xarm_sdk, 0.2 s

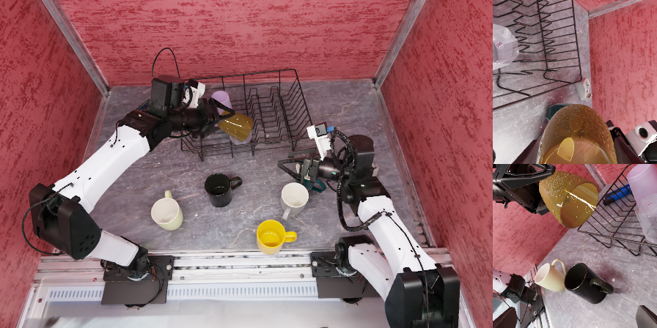R 234 -136 225, 38 91 -19, 64 -40 -65, 94. L 341 33 276, 38 -78 -49, -5 -55 84, 60. Camera -159 -29 889, 50 1 -87, -2 -100 -2
right.set_servo_cartesian([233.6, -135.7, 225.2, -106.2, -47.5, -10.7])
right.set_gripper_position(847)
left.set_servo_cartesian([341.1, 32.8, 276.0, 120.4, -14.4, 17.8])
left.set_gripper_position(540)

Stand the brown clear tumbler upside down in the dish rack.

right.set_servo_cartesian([218.0, -141.4, 198.2, -119.0, -25.2, -11.7])
right.set_gripper_position(850)
left.set_servo_cartesian([376.6, 78.2, 225.3, 146.6, -20.4, 15.4])
left.set_gripper_position(182)
